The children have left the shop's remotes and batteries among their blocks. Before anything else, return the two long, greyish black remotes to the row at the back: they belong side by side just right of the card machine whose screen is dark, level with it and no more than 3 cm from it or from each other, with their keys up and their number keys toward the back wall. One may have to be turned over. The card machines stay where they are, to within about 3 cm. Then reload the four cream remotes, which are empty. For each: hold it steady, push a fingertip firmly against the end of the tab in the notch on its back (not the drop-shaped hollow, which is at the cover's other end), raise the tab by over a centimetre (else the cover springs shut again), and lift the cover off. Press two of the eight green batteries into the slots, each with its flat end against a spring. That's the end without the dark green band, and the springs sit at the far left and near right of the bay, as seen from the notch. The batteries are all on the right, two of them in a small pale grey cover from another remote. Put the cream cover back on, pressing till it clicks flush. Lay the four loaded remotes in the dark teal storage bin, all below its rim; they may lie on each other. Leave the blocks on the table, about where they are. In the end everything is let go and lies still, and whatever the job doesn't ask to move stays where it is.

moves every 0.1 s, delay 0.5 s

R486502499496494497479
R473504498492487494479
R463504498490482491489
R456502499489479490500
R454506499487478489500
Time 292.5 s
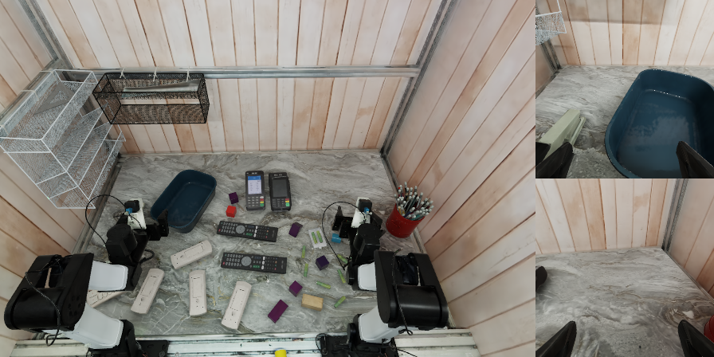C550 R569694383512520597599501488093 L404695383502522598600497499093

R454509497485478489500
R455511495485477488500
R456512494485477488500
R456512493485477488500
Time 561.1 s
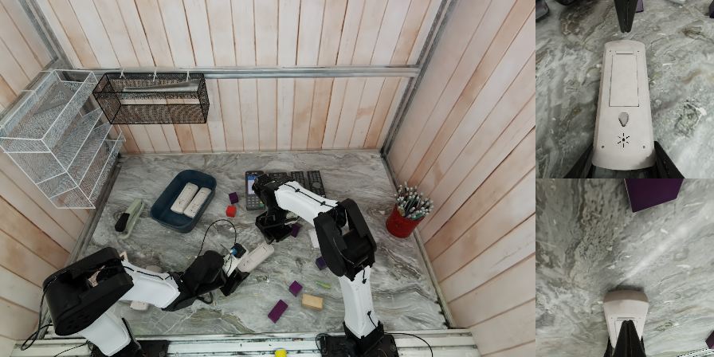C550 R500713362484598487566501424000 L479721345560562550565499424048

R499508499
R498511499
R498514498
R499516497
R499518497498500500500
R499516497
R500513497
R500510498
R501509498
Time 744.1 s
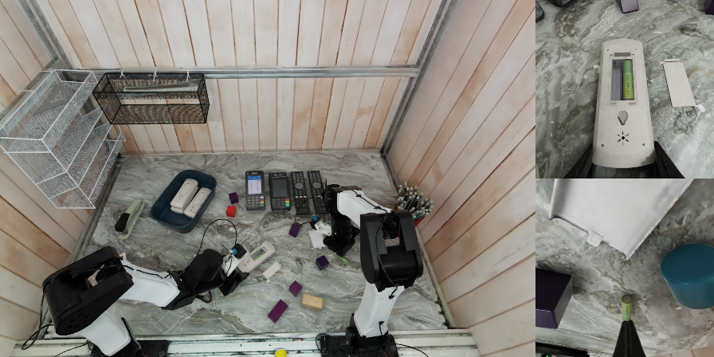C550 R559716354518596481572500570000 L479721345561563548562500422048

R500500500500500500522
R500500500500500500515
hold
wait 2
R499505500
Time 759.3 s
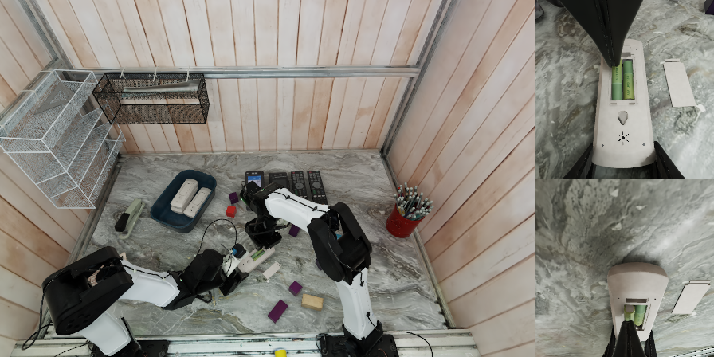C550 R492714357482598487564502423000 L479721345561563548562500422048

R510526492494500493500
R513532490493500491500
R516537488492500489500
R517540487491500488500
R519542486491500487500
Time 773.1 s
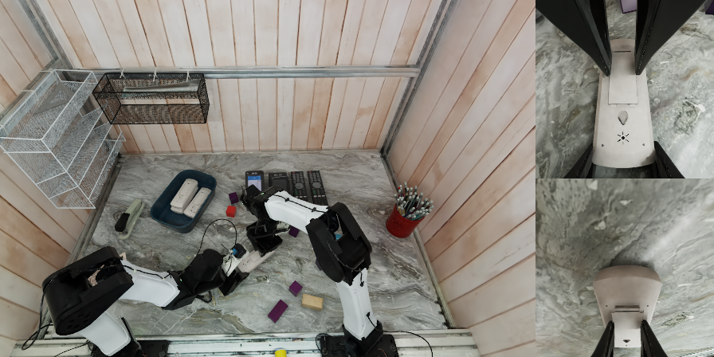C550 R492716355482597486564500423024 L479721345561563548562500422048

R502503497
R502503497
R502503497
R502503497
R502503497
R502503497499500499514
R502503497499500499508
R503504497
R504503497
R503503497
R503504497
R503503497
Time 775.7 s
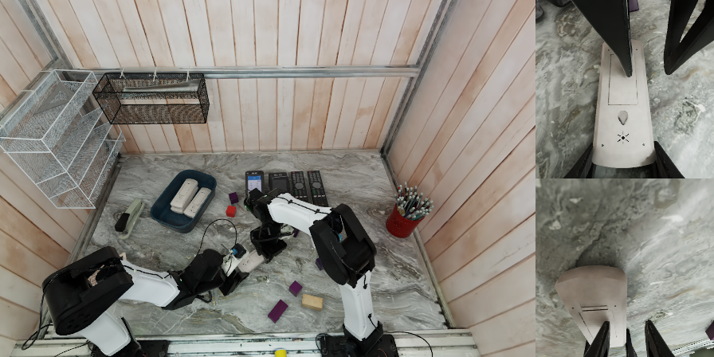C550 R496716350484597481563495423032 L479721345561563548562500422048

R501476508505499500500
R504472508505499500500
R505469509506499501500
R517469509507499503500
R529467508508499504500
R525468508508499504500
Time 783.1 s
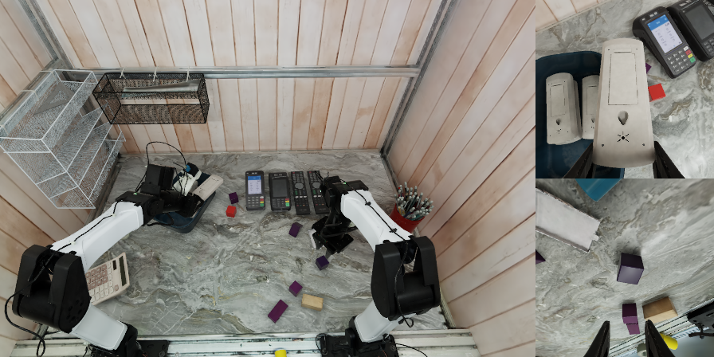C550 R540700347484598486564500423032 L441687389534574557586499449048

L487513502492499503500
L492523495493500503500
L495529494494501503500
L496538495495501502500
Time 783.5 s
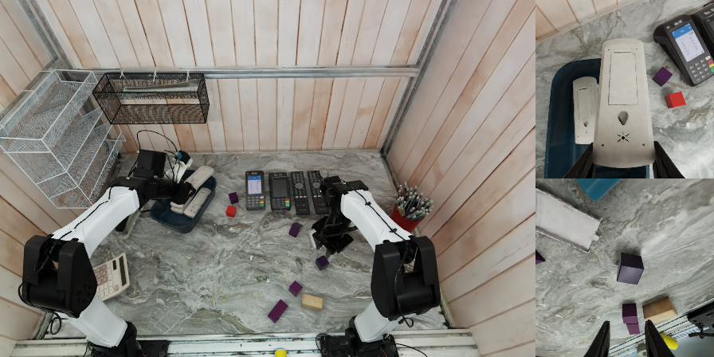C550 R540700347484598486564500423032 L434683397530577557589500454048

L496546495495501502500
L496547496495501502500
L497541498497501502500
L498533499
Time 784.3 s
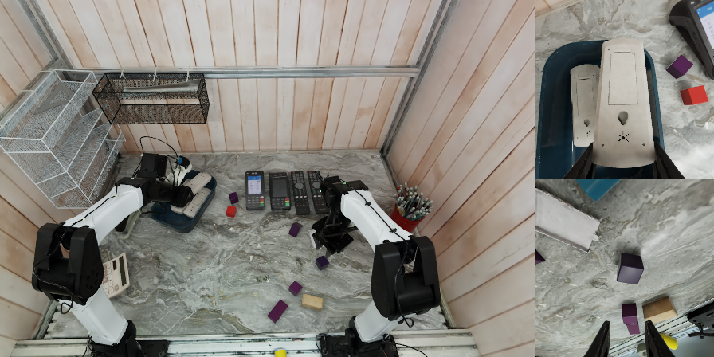C550 R540700347484598486564500423032 L431695398527581553590499456048

L497525495496501502500
L497525494496501502500
L497525494496501502500
L497524494496501502500
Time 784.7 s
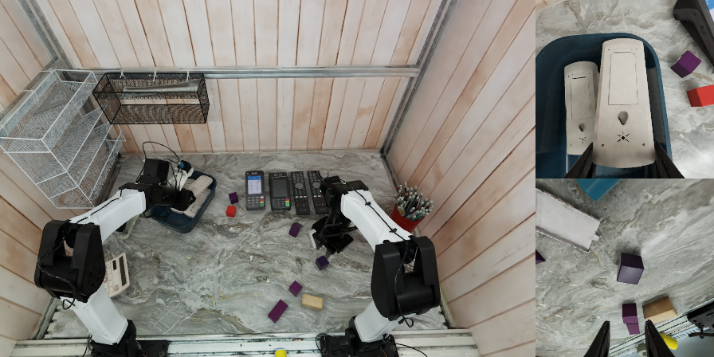C550 R540700347484598486564500423032 L431699399527579554590499456048

L497520494496501502500
L497517494496501502500
L497515494496501502500
L496516493496500502500
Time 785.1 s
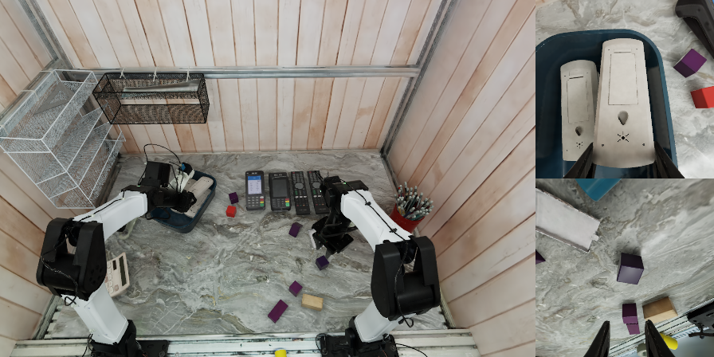C550 R540700347484598486564500423032 L431702399527579554590499456048

L496516493496500502500
L497514493496500502500
L497510496497500501500
L498504498
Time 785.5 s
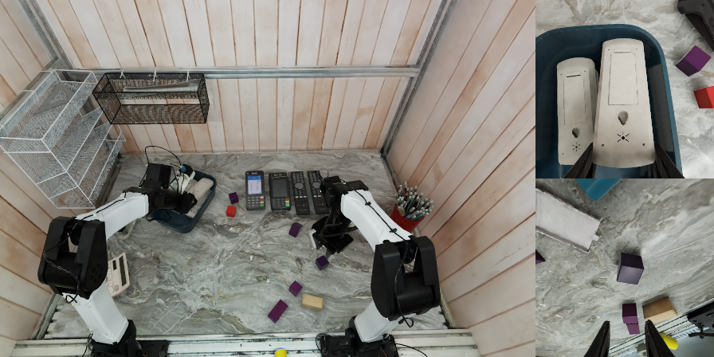C550 R540700347484598486564500423032 L431703399527579554590499456048

L498501498
L499501498
L500501498
hold
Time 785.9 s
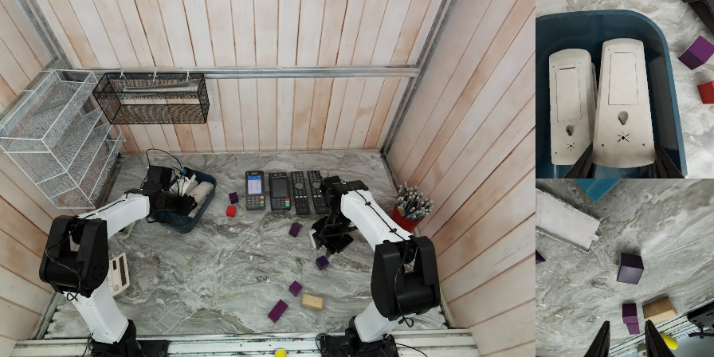C550 R540700347484598486564500423032 L431707398527581552590499455048

hold
hold
L500500499500500500514
L500500499500500500507
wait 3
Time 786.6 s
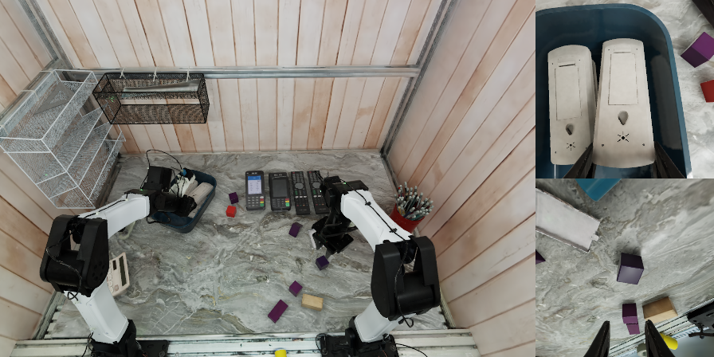C550 R540700347484598486564500423032 L430707398526581552590499456048

hold
hold
L497478505
L493458509
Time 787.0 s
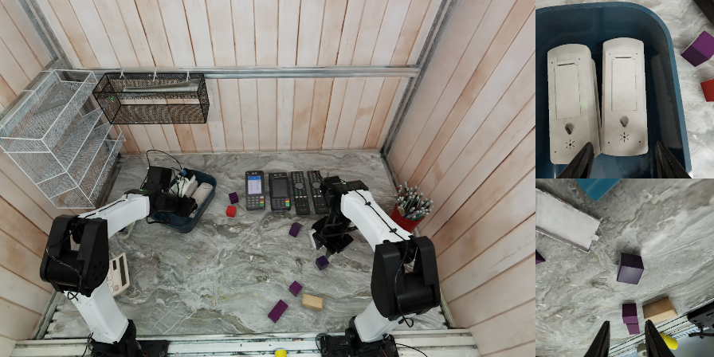C550 R540700347484598486564500423032 L430707398526581552590499456056

L492447508
L492446503
L492455481
L493461465497502500500
L491459453498502499500
L491458447
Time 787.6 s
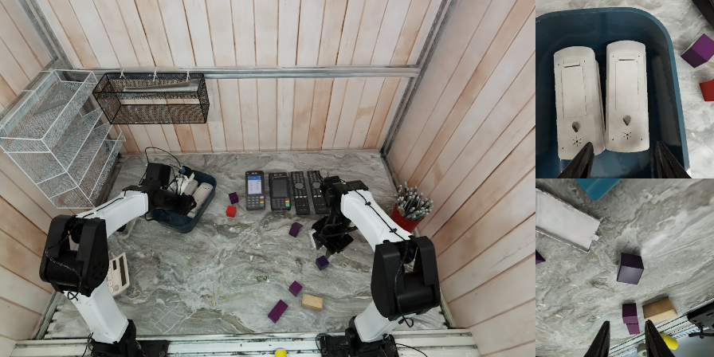C550 R540700347484598486564500423032 L429703400526582551590499456056

L494473458497502499500
L499488475496502499500
L503502488495502499500
L503505492496502498500
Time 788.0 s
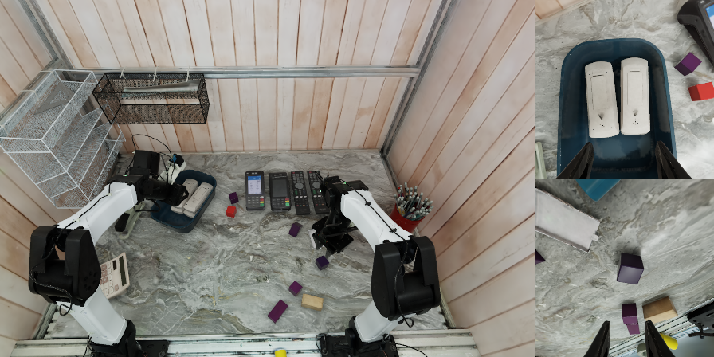C550 R540700347484598486564500423032 L425689397524581554590501457056

L503503495497502498500
L504503496497502498500
L503502497
L502501499
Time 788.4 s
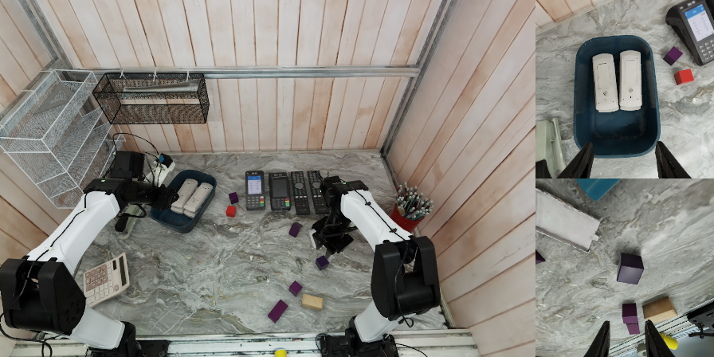C550 R540700347484598486564500423032 L423679386524580555590502457056

hold
hold
L500499502
L500498502
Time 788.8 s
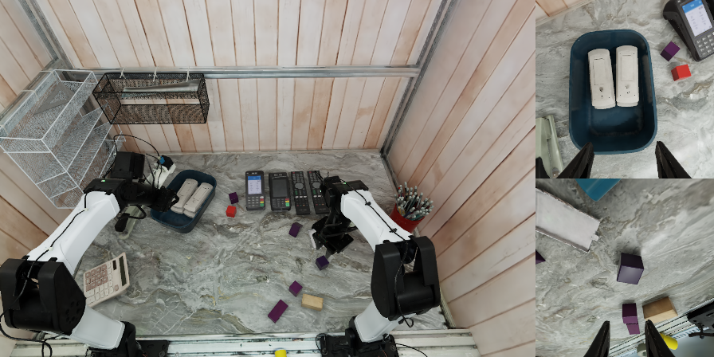C550 R540700347484598486564500423032 L423680385526581552590500456056

L500497502
L499497502
L500497502
L500498501
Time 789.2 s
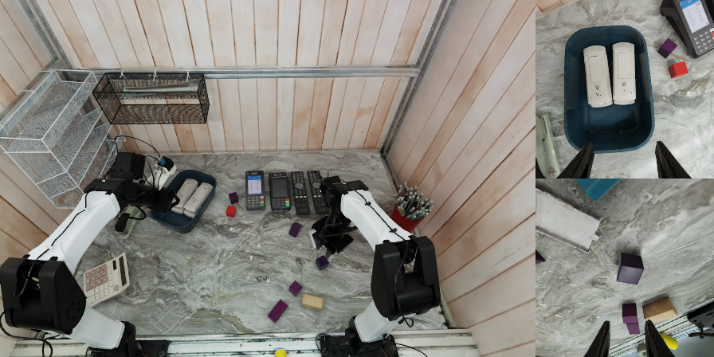C550 R540700347484598486564500423032 L424681384527582551589499455056

hold
hold
hold
hold
hold
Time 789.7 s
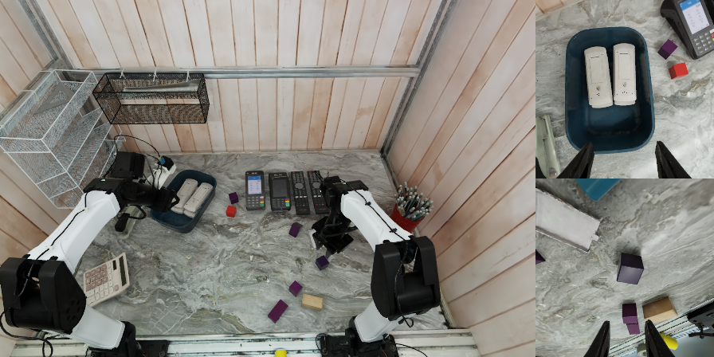C550 R540700347484598486564500423032 L424680385527582551589499455056

hold
hold
hold
hold
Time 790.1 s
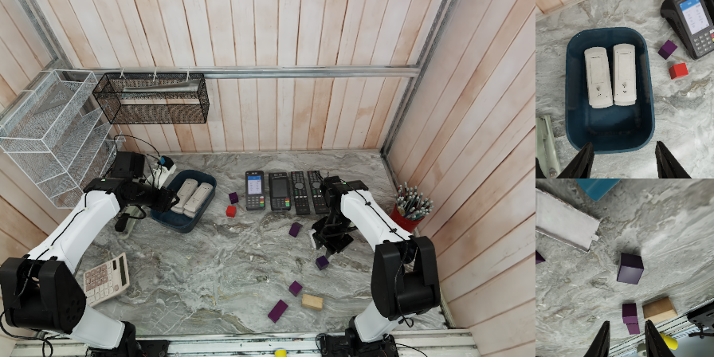C550 R540700347484598486564500423032 L424680385527582551589499455056

hold
hold
hold
hold
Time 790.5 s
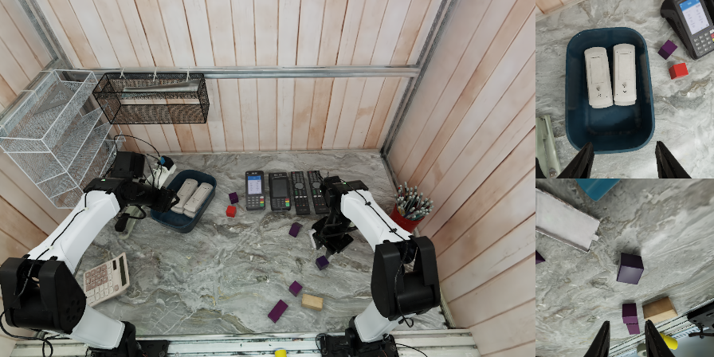C550 R540700347484598486564500423032 L424680385527582551589499455056

done
